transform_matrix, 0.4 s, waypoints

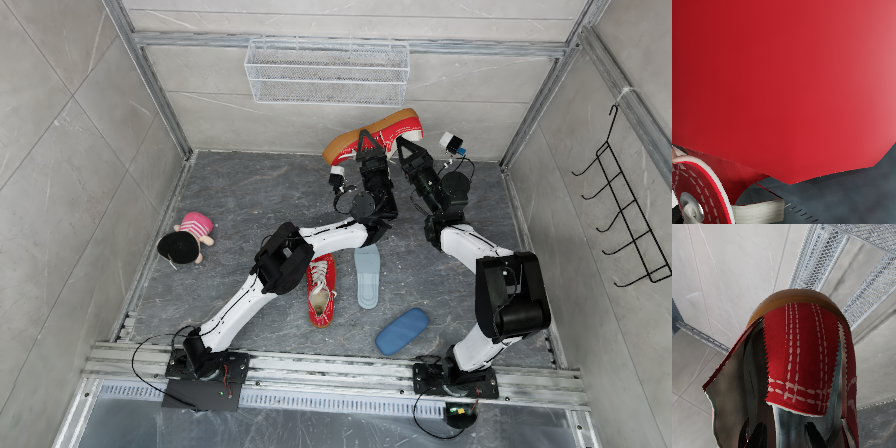R 462 -145 345, 80 54 27, 44 -22 -87, 22. L 485 -64 326, 88 28 38, -43 17 88, 86. Camera -174 -27 938, 56 3 -83, 6 -100 0
right matrix: 0.407 0.442 0.800 0.462 -0.816 -0.217 0.535 -0.145 0.410 -0.871 0.272 0.345; gripper: 0.022
left matrix: -0.186 -0.434 0.881 0.485 0.943 0.172 0.284 -0.064 -0.274 0.884 0.378 0.326; gripper: 0.086

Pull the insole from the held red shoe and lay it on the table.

right matrix: 0.414 0.426 0.804 0.477 -0.821 -0.207 0.533 -0.139 0.393 -0.881 0.264 0.342; gripper: 0.023
left matrix: -0.183 -0.427 0.885 0.485 0.947 0.166 0.276 -0.065 -0.265 0.889 0.374 0.322; gripper: 0.045
